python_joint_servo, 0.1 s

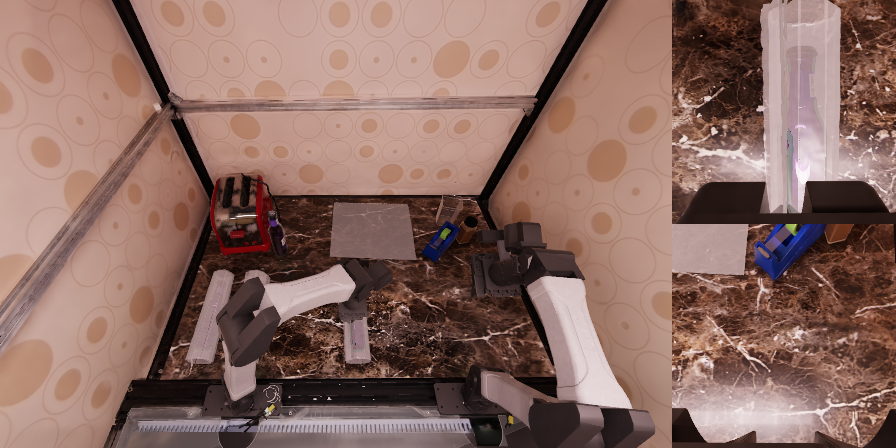R joints -6 64 71 -73 -3 -6, 200 -322 200, 41 0 -91, 0 -100 0, 50. L joints -57 106 81 -59 -12 -57, 183 17 69, 23 3 -97, 1 -100 -3, 3. Camera -125 62 876, 64 -1 -77, -1 -100 0
right.servo_j([-0.108, 1.123, 1.243, -1.273, -0.046, -0.102])
right.gripper.move(0.050)
left.servo_j([-1.001, 1.856, 1.418, -1.037, -0.208, -0.994])
left.gripper.move(0.003)

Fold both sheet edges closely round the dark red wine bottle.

left.servo_j([-1.014, 1.861, 1.453, -1.047, -0.225, -1.006])
left.gripper.move(0.000)
